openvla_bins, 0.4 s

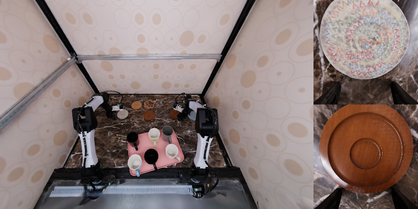R 226 115 927, -16 52 84, 67 -57 48, 81. L -389 99 935, 21 62 76, 25 72 -65, 78. Camera 798, 0 -64 -77

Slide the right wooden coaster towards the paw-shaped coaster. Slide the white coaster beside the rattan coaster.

104 109 140 131 127 131 216 161 126 128 129 134 137 208
